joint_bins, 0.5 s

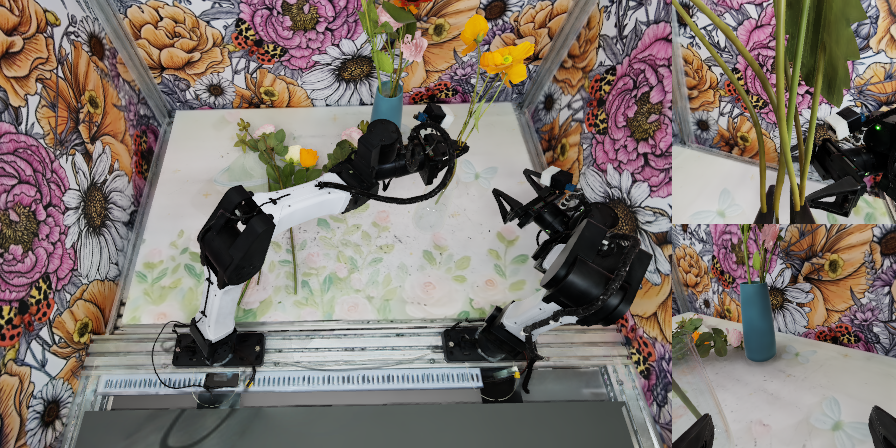R joints -41 88 20 66 -73 0, 318 -368 185, 85 53 0, 53 -85 -1, 94. L joints -51 117 89 28 26 -7, 323 -218 308, 22 -98 2, -97 -21 11, 9. Camera -160 22 888, 48 1 -88, -1 -100 -2

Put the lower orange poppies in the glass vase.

128 128 128 128 128 128 254 128 135 140 106 132 134 7
